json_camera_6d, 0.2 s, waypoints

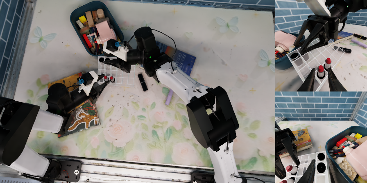R -116 -128 713, -93 -2 36, 10 -97 21, 27. L -129 -46 721, 74 -55 39, 64 75 -17, 27. Camera 750, 0 -23 -97
{"right": {"position": [-0.116, -0.128, 0.713], "rotation": [-0.344, -0.231, -0.910, 0.097, -0.973, 0.211], "gripper": 0.027}, "left": {"position": [-0.129, -0.046, 0.721], "rotation": [0.198, -0.371, -0.907, 0.638, 0.752, -0.168], "gripper": 0.027}}

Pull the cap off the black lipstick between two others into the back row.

{"right": {"position": [-0.116, -0.128, 0.713], "rotation": [-0.344, -0.231, -0.910, 0.097, -0.973, 0.211], "gripper": 0.035}, "left": {"position": [-0.129, -0.047, 0.718], "rotation": [0.197, -0.367, -0.909, 0.638, 0.752, -0.166], "gripper": 0.035}}
